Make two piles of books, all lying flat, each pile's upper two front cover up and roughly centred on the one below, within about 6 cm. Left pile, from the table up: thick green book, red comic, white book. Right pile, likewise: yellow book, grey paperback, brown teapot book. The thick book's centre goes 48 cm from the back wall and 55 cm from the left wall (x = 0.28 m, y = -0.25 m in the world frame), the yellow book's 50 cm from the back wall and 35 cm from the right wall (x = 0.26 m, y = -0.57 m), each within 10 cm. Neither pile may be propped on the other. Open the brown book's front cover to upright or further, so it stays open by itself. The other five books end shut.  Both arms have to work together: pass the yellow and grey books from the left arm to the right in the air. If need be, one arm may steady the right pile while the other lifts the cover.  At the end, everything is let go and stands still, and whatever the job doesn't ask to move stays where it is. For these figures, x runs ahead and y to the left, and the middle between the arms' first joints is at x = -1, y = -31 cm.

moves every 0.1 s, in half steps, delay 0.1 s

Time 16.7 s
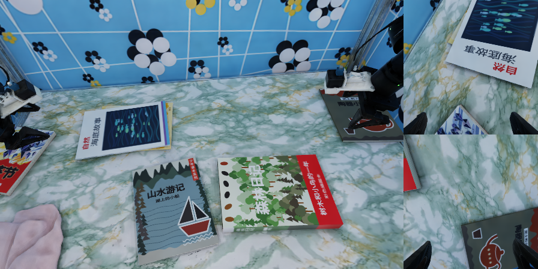C549 R586613365478596518516485598094 L388618364546573550550525417093

R604514547519498462500 L531524491484518452500
R604514549519498462500 L531524489482518452500
R604514551519498462500 L531526487480518450500
R604516553520498460500 L530548483482514454500
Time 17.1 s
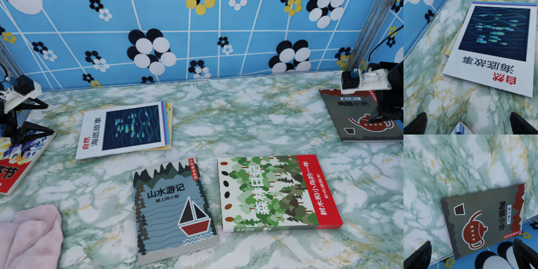C549 R600612370492596528512473596094 L390620369560567544545517412093

R605516556520500460500 L528570474482510458500
R606516554519500462500 L527584472481508462500
R608520554519500462500 L518566478487506471500
R610522552521500462500 L512548483492502477500
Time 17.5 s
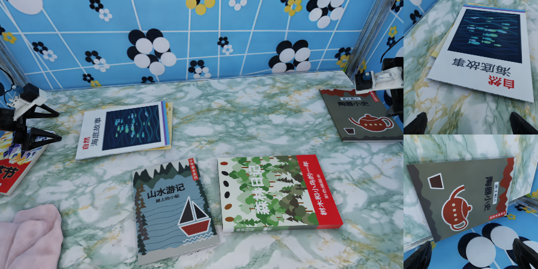C549 R613612376506592538506462592094 L393629369571561536541506409093

R610524552521500462500 L512530481494500481500
R603544543517502467500 L510524483495500484500
R593564532512502473500 L508528483495500486500
R580576523508502479500 L505526486495500486500
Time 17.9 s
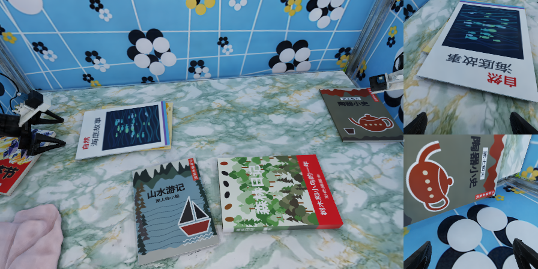C549 R627612381518586548499451587094 L394633368573559534540504408093

R566572520506502480500 L505528484495498486500
R547560518503502484500 L505536484493498485500
R529554517503502486500 L505546484493498485500
R519546512501504490500 L505538486493498485500
